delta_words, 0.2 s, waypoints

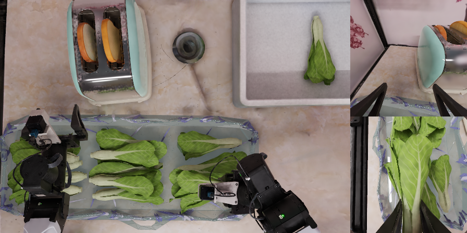R 97 850 -145, -49 87 0, 5 3 100, 32. L -318 808 44, -9 36 93, 99 -2 10, 94. Camera 953, -3 100 4, 100 3 0

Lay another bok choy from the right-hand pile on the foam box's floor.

R left 2 up 3 away 5 tipaway 1 cw 1 close 5 L right 0
